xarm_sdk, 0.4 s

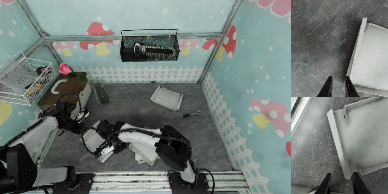R 159 91 70, -1 23 -97, 81 57 13, 34. L 266 316 73, 20 -12 -97, -39 -92 4, 18. Camera -53 -79 796, 62 0 -78, 0 -100 0
right.set_servo_cartesian([158.7, 91.2, 69.5, 172.4, -11.0, 126.5])
right.set_gripper_position(308)
left.set_servo_cartesian([266.1, 316.5, 72.7, 177.9, -13.4, -22.3])
left.set_gripper_position(166)

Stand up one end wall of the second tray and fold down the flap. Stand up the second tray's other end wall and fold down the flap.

right.set_servo_cartesian([148.4, 103.0, 70.2, 170.6, -11.7, 137.1])
right.set_gripper_position(321)
left.set_servo_cartesian([282.4, 303.1, 70.6, 179.2, -16.6, -33.5])
left.set_gripper_position(163)
